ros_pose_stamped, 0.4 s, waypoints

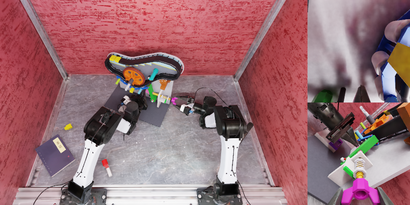R 468 -135 110, 38 93 0, 58 -23 78, 45. L 532 51 103, 95 -30 0, 10 33 94, 0. Camera -132 21 962, 57 -3 -82, -1 -100 3
right_pose: {position: {x: 0.4684, y: -0.1345, z: 0.1096}, orientation: {x: -0.360, y: -0.611, z: -0.698, w: 0.101}}
right_gripper: {position: 0.0449}
left_pose: {position: {x: 0.5322, y: 0.0507, z: 0.1028}, orientation: {x: 0.486, y: 0.514, z: 0.311, w: 0.635}}
left_gripper: {position: 0.0000}

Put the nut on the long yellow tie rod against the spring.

right_pose: {position: {x: 0.4701, y: -0.1302, z: 0.1073}, orientation: {x: -0.365, y: -0.610, z: -0.696, w: 0.106}}
right_gripper: {position: 0.0006}
left_pose: {position: {x: 0.5322, y: 0.0507, z: 0.1027}, orientation: {x: 0.486, y: 0.515, z: 0.312, w: 0.634}}
